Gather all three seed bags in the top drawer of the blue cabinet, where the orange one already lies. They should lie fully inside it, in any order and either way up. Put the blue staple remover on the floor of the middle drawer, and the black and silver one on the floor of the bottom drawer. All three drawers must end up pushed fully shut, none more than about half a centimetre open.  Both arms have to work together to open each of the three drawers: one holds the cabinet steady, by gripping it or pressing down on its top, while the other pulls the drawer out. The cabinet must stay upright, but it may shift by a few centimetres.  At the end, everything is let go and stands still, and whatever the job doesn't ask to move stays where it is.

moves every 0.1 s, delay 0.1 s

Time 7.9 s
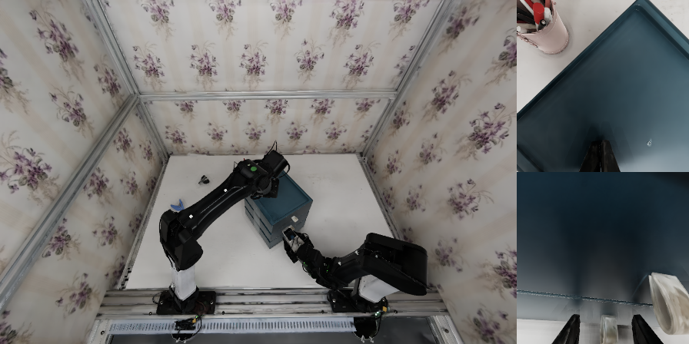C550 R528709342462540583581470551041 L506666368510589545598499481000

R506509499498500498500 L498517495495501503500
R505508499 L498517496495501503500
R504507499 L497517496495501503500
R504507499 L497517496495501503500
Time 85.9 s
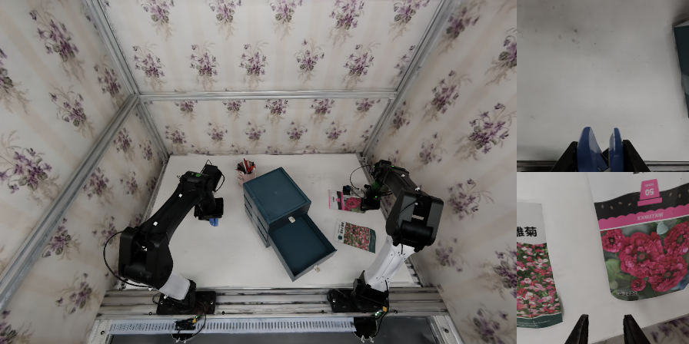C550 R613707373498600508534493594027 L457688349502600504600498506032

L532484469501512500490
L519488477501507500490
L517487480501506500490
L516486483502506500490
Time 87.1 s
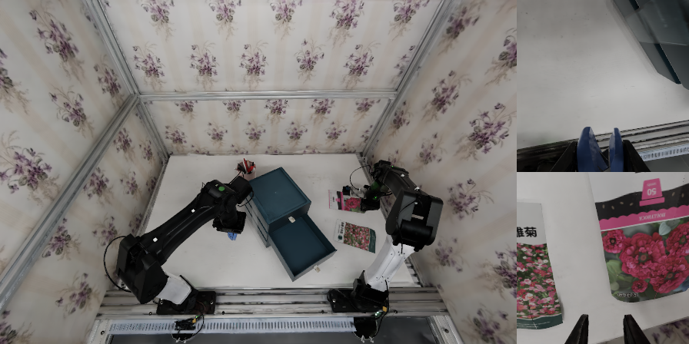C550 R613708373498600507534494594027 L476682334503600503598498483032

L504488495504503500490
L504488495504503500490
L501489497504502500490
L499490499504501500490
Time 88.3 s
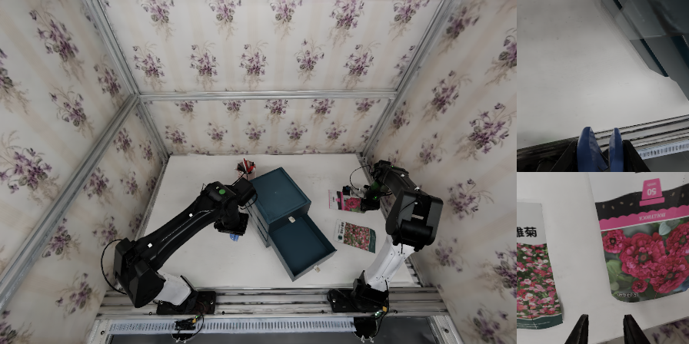C550 R613708373498600507534494594027 L478679332503600507598498479032

hold
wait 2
L512496492500506499490
L524492484501511498490
L533488479501514497490
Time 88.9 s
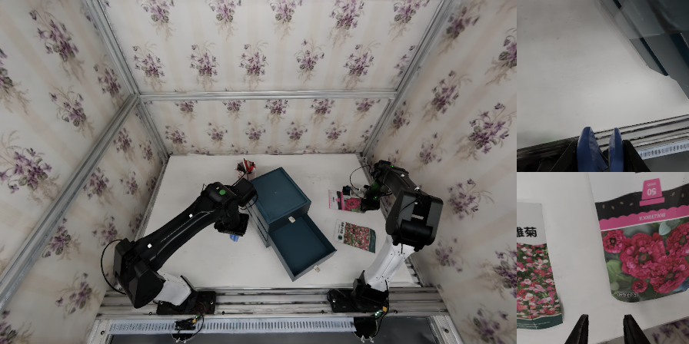C550 R613708373498600507534494594027 L480678330503600508597499477032

L536488477501515497490
L535489478501514498490
L535492478500514499490
L538497482500514500490
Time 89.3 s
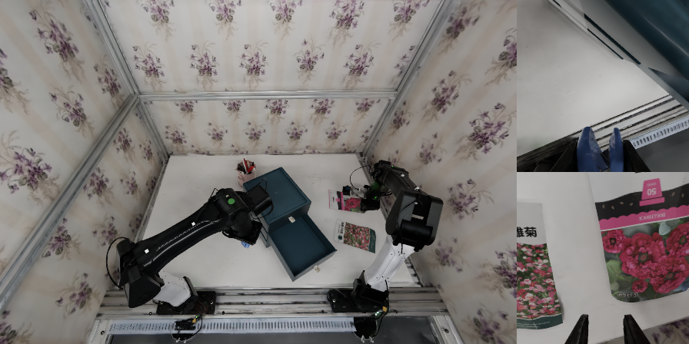C550 R613708373498600507534494594027 L492672323510599510591495459032

L540500486501514500490
L541501489502515500490
L543504495503515499490
L546506501504516498490
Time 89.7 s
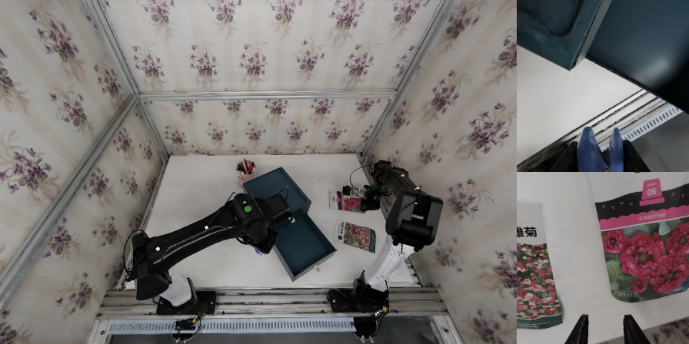C550 R613708373498600507534494594027 L504670316512599510583495445032

L547508505504517498490
L548510508504518498490
L549512510505518498490
L548515512505519498490
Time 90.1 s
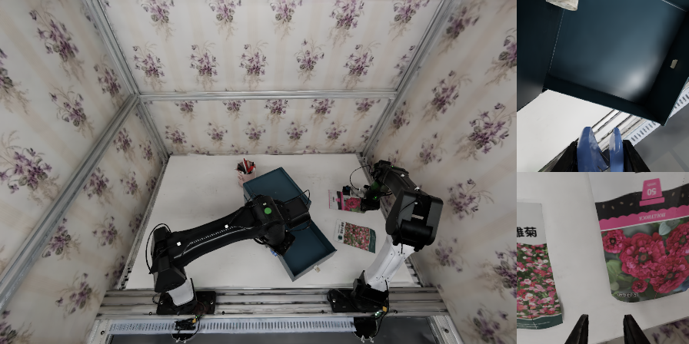C550 R613708373498600507534494594027 L517671317515598511574496433032

L548518512505520498490
R497498497500503501500 L541527512504516499490
R493496494500506501500 L535535511503513501490
R484491484500511501500 L525543508501509503490
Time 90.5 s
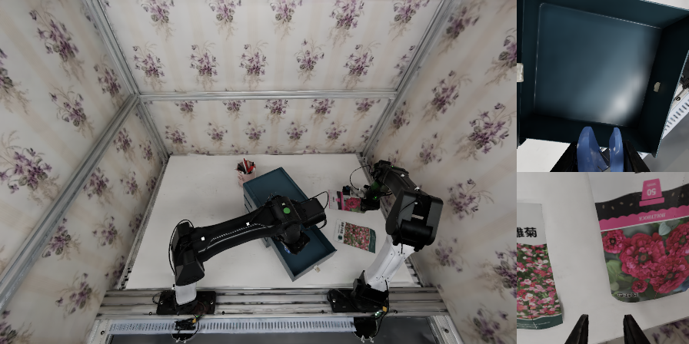C550 R613708373498600507535494594027 L529676320518598512563498422032

R476485473500515502500 L518549507499506504490
R471482469500516502500 L512550506499504505490
R469480468500517502500 L508548504498503506490
R469483466498519503500 L507544503497502507490
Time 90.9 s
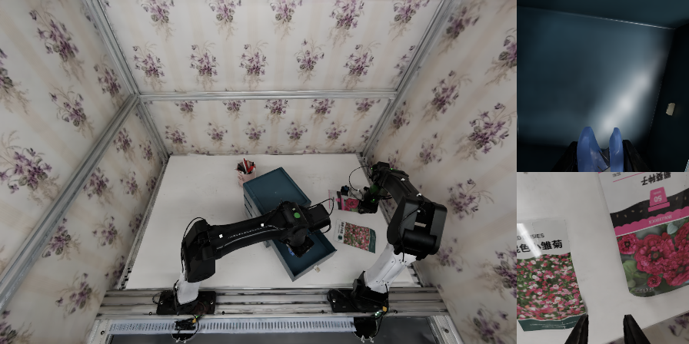C550 R608703367498600510546492589027 L533688321514598511559500420032

R468486462497519503500 L505542503497502507490
R468486461496520503505 L503533502498502506490
R468486460496520503505 L502523501498502504490
R469486460496521503505 L500516501499502502531
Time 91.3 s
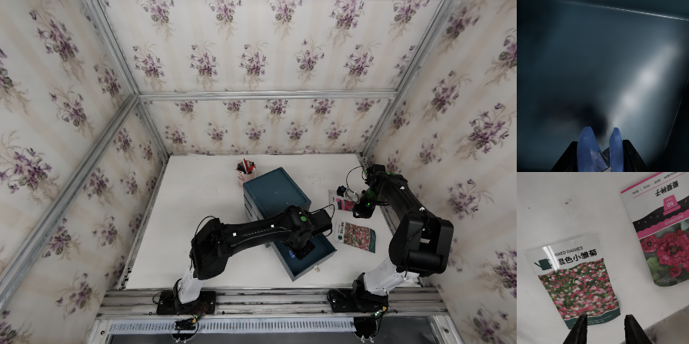C550 R598697359498599511560492580030 L534696322509599509559501419032

R470487459496521503500 L500514500499502502531
R474489463496519502500 L500499500500502499523
R477491466496518502500 L500484500501502497500
R481493470496517501500 L500469500502501494500
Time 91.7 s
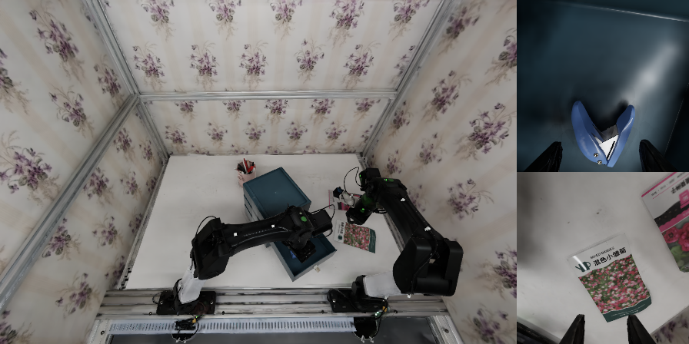C550 R589691350497599512572493569033 L535696322510599509559501419062

R488498476495513501500 L500468500502501494500
R489498477496512500500 L499456501503501491500
R488497476496512500500 L497451501504502490500
R484495473497513500500 L495447501504502489500
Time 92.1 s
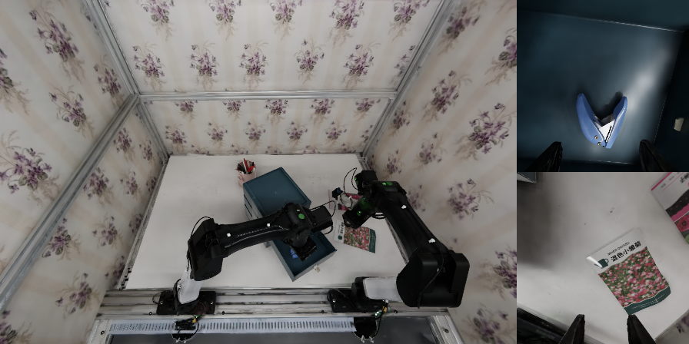C550 R584688345496599512580496560033 L535689322514598510558500419062

R489496478497511499500 L496459500503502491500
R491497478497512499500 L491460503503502492491
R490497477497512499500 L485461505503503494491
R488495475497513499500 L481456508503504493494
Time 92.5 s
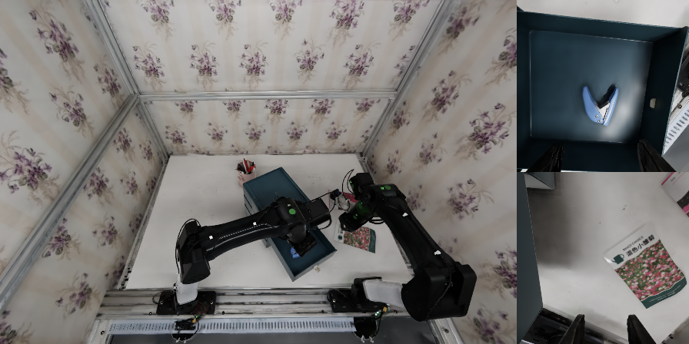C550 R579685340495599512585498553033 L533677322522597514557499418056

R492497479498511498500 L485462507502503494500
R492497479497512498505 L482462509502504492492
R490495478498514498505 L480465510502505492492
R489494477499514498500 L478467512502505493495
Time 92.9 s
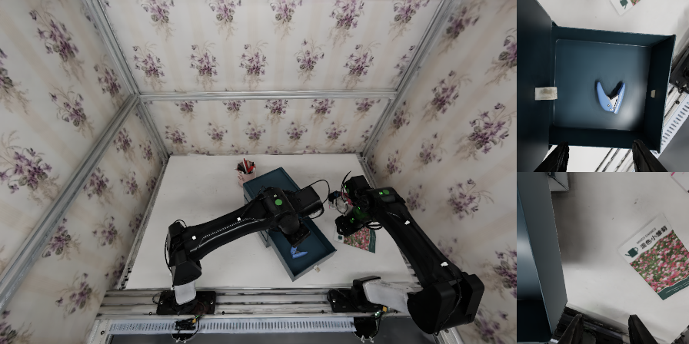C550 R574682335495599512589499545036 L529666325528595517556499417048

R487490476500514498500 L476469517504506490490
R485488477501515498500 L477473521505508488490
R487489483501512498500 L477483528506509487482
R492490491503509499500 L480490534507510486487
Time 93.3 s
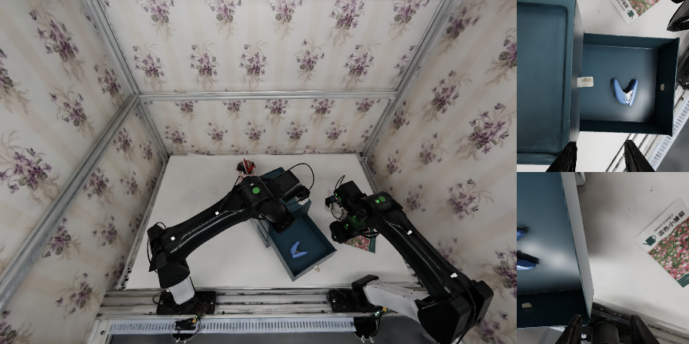C550 R567679328495599511592501538037 L519658332534592520554498416034

R498493497504507499500 L486495534508510486493
R501496499503504498500 L489495535508511486488
R502497501503503498500 L491493535509512485488
R503498502503502497500 L491491535510512484493
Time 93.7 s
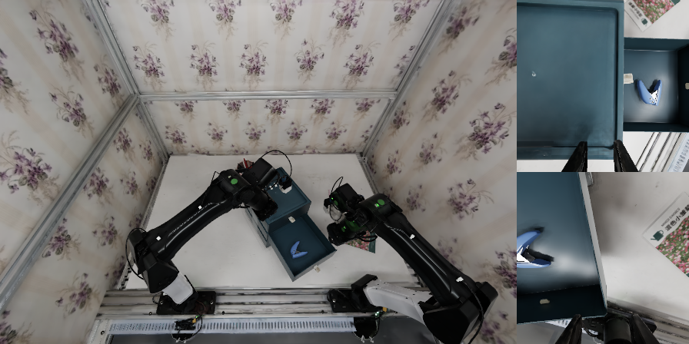C550 R565677326494599512594502534037 L510659344542588523551498414017

R504498502503502497500 L491491534511512483494
R504497502503501497500 L491491534512512483494
R504498503503501498500 L498489523510511486500
R503498502502501498500 L500489521509510488495
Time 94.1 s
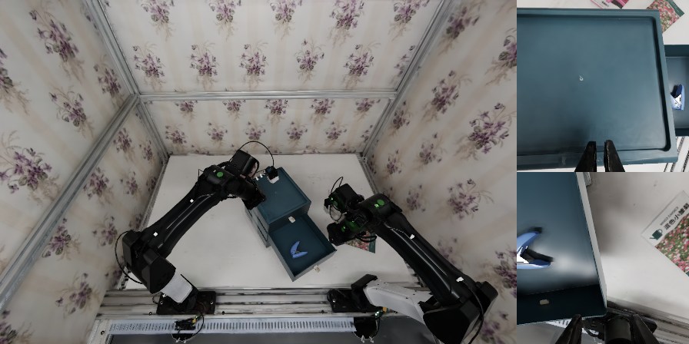C550 R565677326495599513595501532037 L503660355552582526547498412005

R502498502 L501490518508510489495
L501494515506508490500
L498500517504506493500
L500503514503505494500
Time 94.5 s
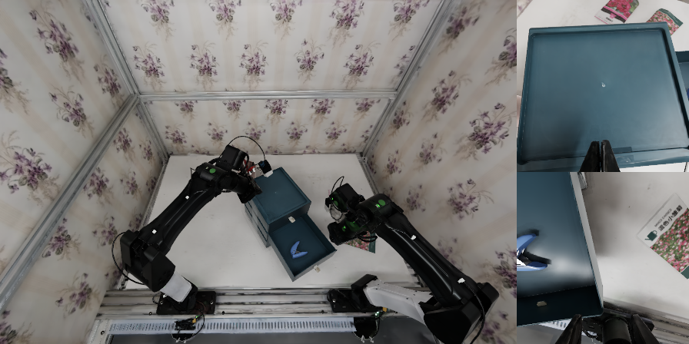C550 R566677326497599515595499532037 L501658361558576528543500410000

L501505514502505495500
L502505512501504496500
L503506511501504496500
L503506510501504496500
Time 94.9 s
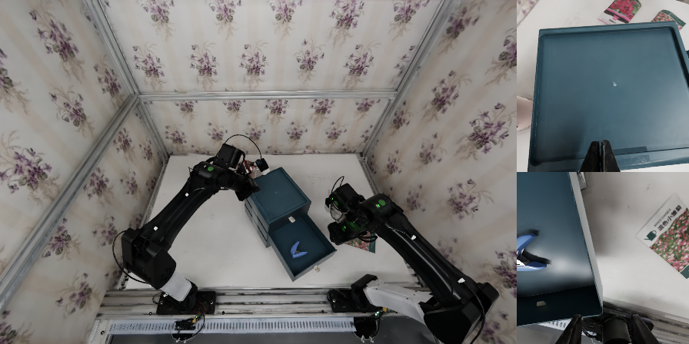C550 R566677326497599515595498532037 L499659364559575529542501409000

L502505511501504496500
L501506511500503496500
L501507511500503496500
L502505510501503496500
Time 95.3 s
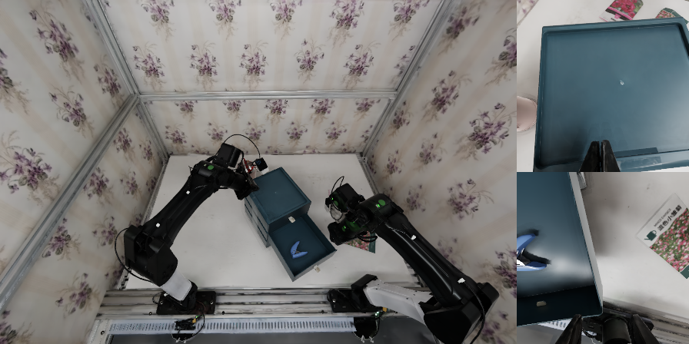C550 R566677326497599515595498532037 L498661366560575528542501409000

L503503508501503496500
L504502505501504496500
L504503504500503496500
L504502504500503496500
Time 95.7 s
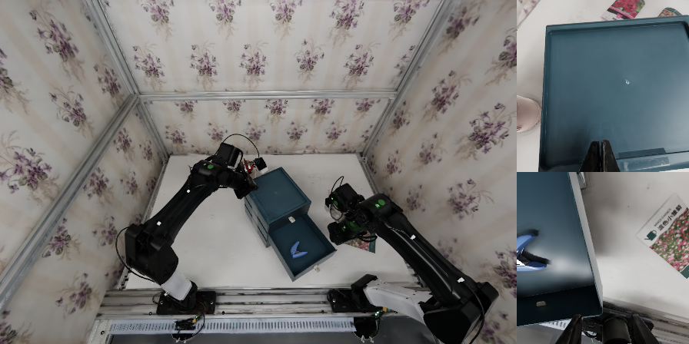C550 R566677326497599514595498532037 L498661367560575529542502409000

L504503504500503496500
L504503504500502497500
L503502502
L502500501
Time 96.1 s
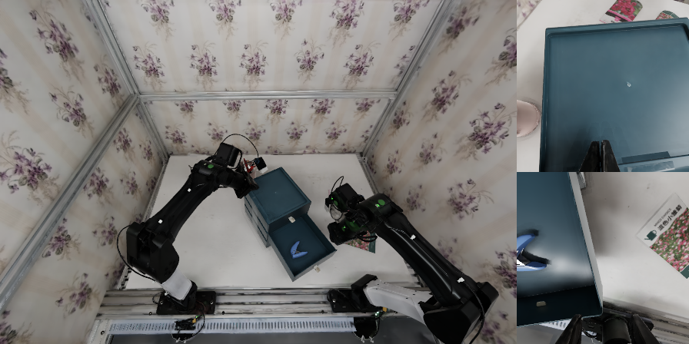C550 R566677326497599514595498532037 L498662368562573528540501408000

hold
hold
hold
hold
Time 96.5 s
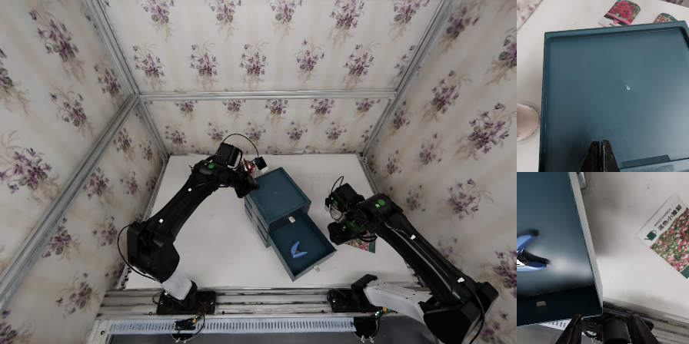C550 R566677326497599514595498532037 L499662368563572527539500408000

R499501493501501499500
R498501487502502497500
R493502475504500496505
R493504467505500494505
R493507463505500493505
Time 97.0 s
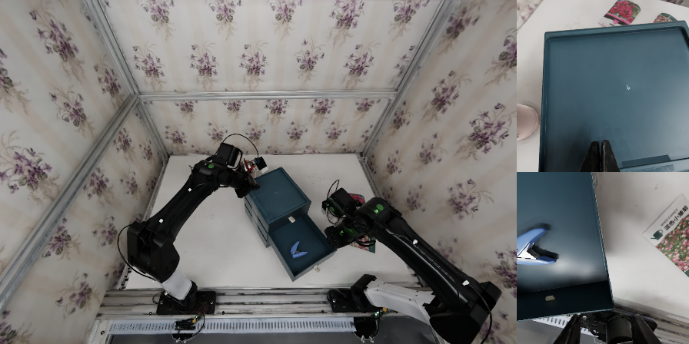C550 R562676322497599517593497536040 L499662368563572527539500408000

R494508464505501492500
R493508467506502493500
R492507469507502494500
R489511474507502496500
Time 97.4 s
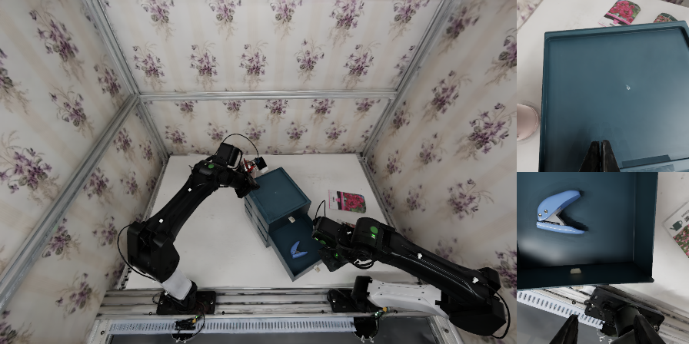C550 R555677308499598520588492546044 L499662368563572527539500408000

R486516478506501497500
R490524490505502498500
R492530499504503500500
R495533506504504501500
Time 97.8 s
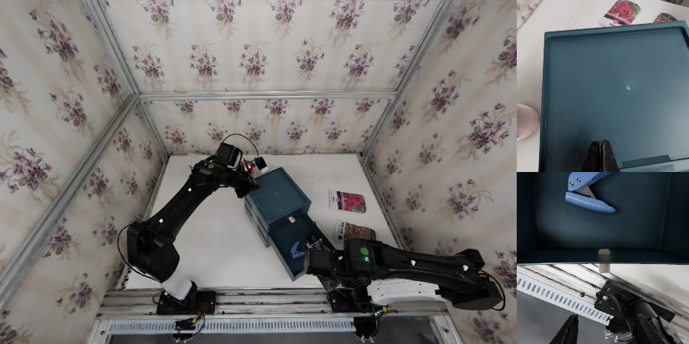C550 R550681299500598522585488551044 L499662368563572527539500408000

R497531507504503501500
R500525507504502500500
R504520507504502499500
R497512513507500501500
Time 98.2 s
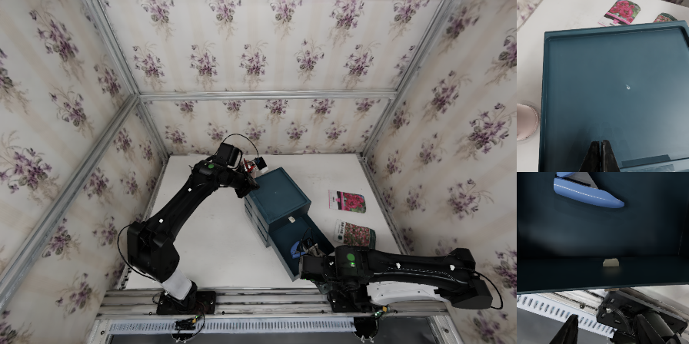C550 R550690299503598522586487549044 L499662368563573527539500408000

R490506520510499504500
R481502531515498508500
R476500540518498509500
R482501534516498507500
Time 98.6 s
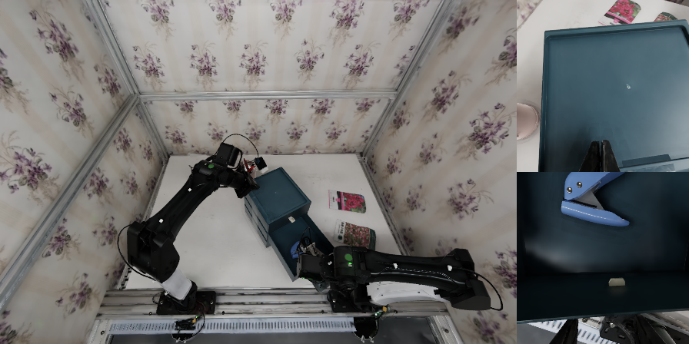C550 R547692303498596528587488549044 L499662368563573527539500408000

R482500536518498507500
R481499539521498509500
R481498541523498510500
R481495540524498511500
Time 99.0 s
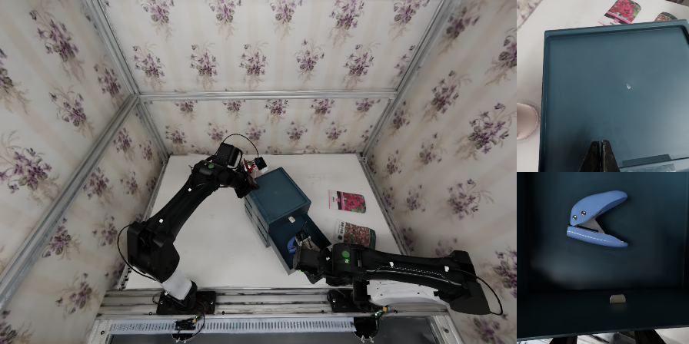C550 R542692311491592539587488548044 L499662368563573527539500408000

R481492537524498512500
R482491536524498512500
R483491534523499512500
R484490533522499512500
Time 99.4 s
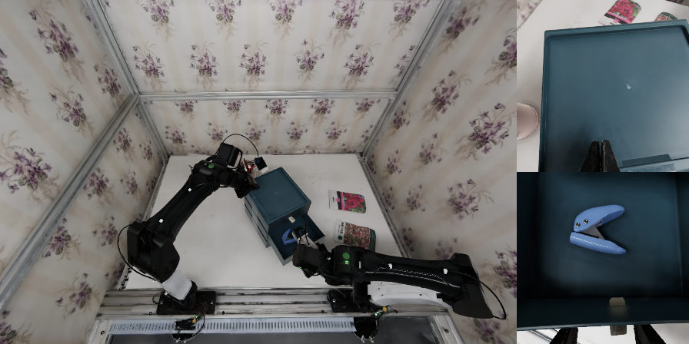C550 R538693319482583553586487549044 L499662368563573527539500408000

R485489531521500512500
R485488530520500511500
R486488528519500511500
R487487528518500511500
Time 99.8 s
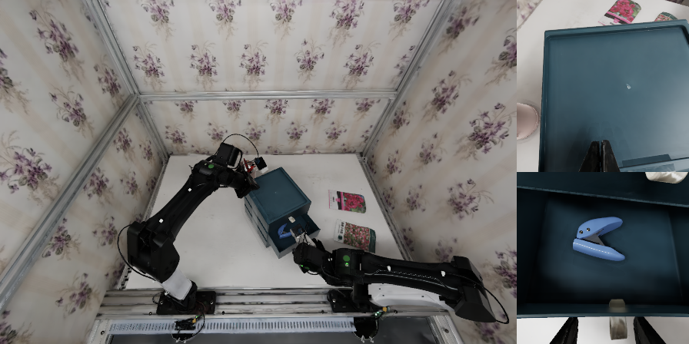C550 R534693325474573564586487550044 L499662368563573527539500408000

R488487526518500511500
R488486525517501511500
R489486524517501510500
R489485524516501510500
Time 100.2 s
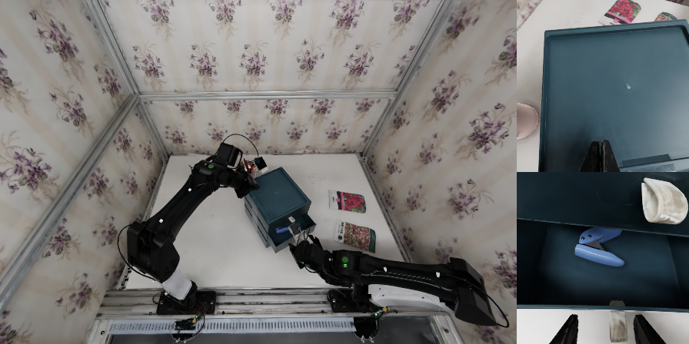C550 R532692330468563571585487550044 L499662368563573527539500408000

R490486524516501510500
R490487523515501509500
R490487523514501509500
R490487523514501509500
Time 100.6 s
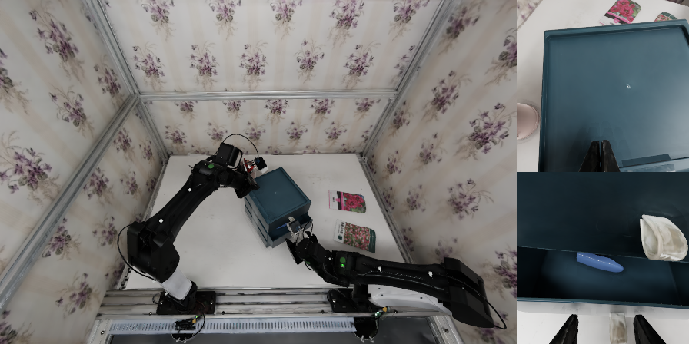C550 R529692335464554576585486550044 L499662368563573527539500408000

R491488522513501509500
R492489520512501508500
R494489515510501507500
R495490513508500506500
